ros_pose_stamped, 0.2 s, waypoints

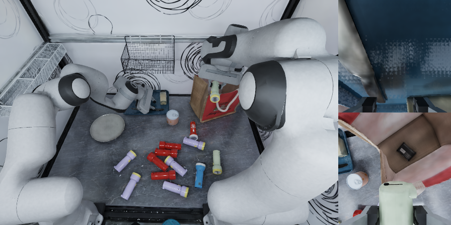R 538 -297 292, -10 13 -99, -19 -98 -11, 35. L 648 36 27, -4 -72 -69, 100 -8 2, 39. Camera -112 -72 878, 63 1 -78, 1 -100 0
right_pose: {position: {x: 0.5378, y: -0.2972, z: 0.2917}, orientation: {x: -0.992, y: 0.092, z: 0.056, w: 0.060}}
right_gripper: {position: 0.0352}
left_pose: {position: {x: 0.6477, y: 0.0356, z: 0.0269}, orientation: {x: 0.678, y: 0.622, z: -0.282, w: 0.272}}
left_gripper: {position: 0.0394}

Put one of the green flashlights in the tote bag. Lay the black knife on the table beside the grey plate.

right_pose: {position: {x: 0.5398, y: -0.3012, z: 0.2937}, orientation: {x: -0.985, y: 0.134, z: 0.070, w: 0.079}}
right_gripper: {position: 0.0000}
left_pose: {position: {x: 0.6297, y: 0.0395, z: 0.0389}, orientation: {x: 0.672, y: 0.628, z: -0.289, w: 0.266}}
left_gripper: {position: 0.0400}
